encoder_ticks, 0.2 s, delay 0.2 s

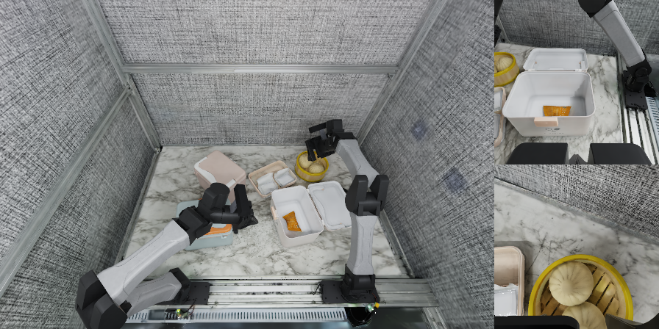R joints 0 133 126 -47 -13 -19, 558 -278 122, 56 22 -80, 40 -92 2, 68. L joints -41 62 51 -21 35 19, 180 37 219, 15 -89 -43, -98 -17 2, 0. Camera -121 66 900, 63 -1 -77, -1 -100 0
2053,3566,3478,1515,1902,1829,68,1585,2748,2625,1807,2447,2262,0

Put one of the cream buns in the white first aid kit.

2042,3536,3440,1581,1845,1808,74,1585,2748,2625,1807,2447,2262,0
